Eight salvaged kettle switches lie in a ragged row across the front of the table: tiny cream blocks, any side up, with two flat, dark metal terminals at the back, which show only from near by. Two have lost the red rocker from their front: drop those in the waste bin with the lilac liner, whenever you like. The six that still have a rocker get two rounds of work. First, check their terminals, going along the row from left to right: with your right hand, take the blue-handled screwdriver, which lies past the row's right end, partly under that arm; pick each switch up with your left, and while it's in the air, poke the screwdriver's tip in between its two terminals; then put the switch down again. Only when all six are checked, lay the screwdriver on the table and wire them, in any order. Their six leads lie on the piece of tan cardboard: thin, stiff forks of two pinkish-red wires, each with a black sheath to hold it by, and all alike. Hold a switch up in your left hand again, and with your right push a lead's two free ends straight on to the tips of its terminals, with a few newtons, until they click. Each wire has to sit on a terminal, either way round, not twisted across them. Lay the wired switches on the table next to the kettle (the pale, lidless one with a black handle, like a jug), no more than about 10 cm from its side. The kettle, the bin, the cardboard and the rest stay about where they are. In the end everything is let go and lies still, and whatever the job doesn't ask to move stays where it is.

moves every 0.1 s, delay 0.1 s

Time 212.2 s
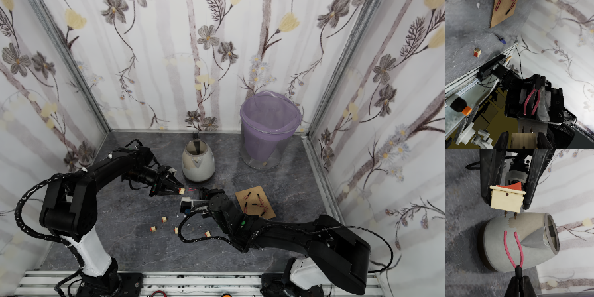C549 R485674351450532580520414547004 L468671346594526478533419549021

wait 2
R501502500498500502497
R501503501496501504497
R501503501496501504497
R502502502497501504497
R502502501498501503497
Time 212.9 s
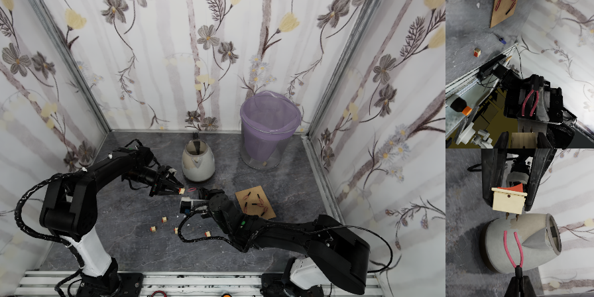C549 R484674350449532580522415548004 L468671346594526478533419549021

R502502501
R502502501
R502502501
R502502501
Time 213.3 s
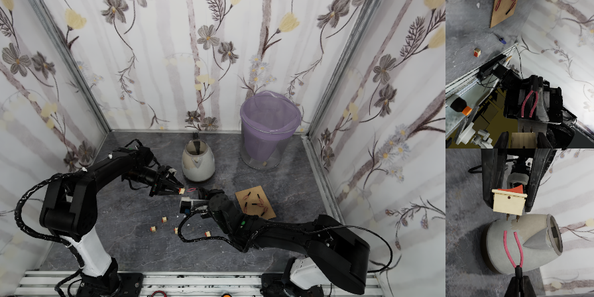C549 R484674350449532579523416549004 L468671346594526478533419549021

R502501501
R502501501
R502501501
R502501501
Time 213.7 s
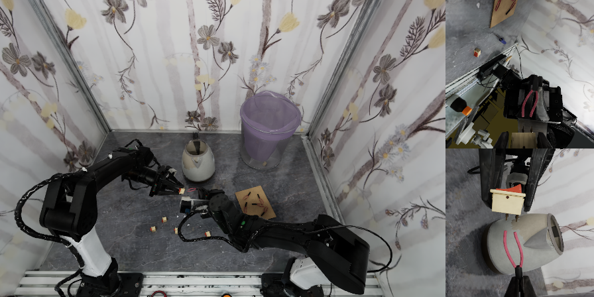C549 R484674350449532579524416549004 L468671346594526478533419549021

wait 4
R498500498
R496499496500498500497
R496498496
R496498497
R495498497
